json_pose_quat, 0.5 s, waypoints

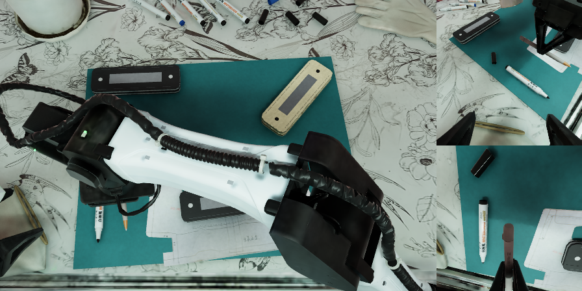R 223 116 78, 8 12 -99, 11 -99 -11, 8. L 184 263 110, 53 -62 -57, -76 -64 -1, 77. Camera 23 -24 712, 39 -3 -92, -7 -100 0
{"right": {"position": [0.223, 0.116, 0.078], "rotation": [0.060, -0.996, -0.051, -0.046], "gripper": 0.008}, "left": {"position": [0.184, 0.263, 0.110], "rotation": [0.191, 0.803, -0.376, 0.421], "gripper": 0.077}}

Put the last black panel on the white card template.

{"right": {"position": [0.214, 0.125, 0.037], "rotation": [0.022, -0.998, -0.007, 0.051], "gripper": 0.000}, "left": {"position": [0.183, 0.264, 0.110], "rotation": [0.191, 0.807, -0.371, 0.419], "gripper": 0.078}}
